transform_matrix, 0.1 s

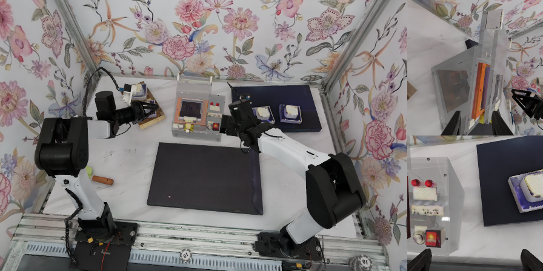R 391 -121 140, 71 8 -70, 1 -99 -11, 94. L 442 205 137, 55 -81 -22, -29 -43 85, 34. Camera -149 -29 865, 55 4 -83, 7 -100 1
right matrix: 0.700 0.005 0.714 0.391 -0.076 -0.994 0.081 -0.121 0.710 -0.111 -0.695 0.140; gripper: 0.094
left matrix: 0.782 -0.293 0.551 0.442 0.406 -0.431 -0.806 0.205 0.473 0.854 -0.218 0.137; gripper: 0.034

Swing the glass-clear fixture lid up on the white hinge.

right matrix: 0.717 -0.006 0.697 0.394 -0.081 -0.994 0.075 -0.104 0.693 -0.110 -0.713 0.138
left matrix: 0.819 -0.318 0.477 0.444 0.377 -0.326 -0.867 0.189 0.431 0.890 -0.147 0.140
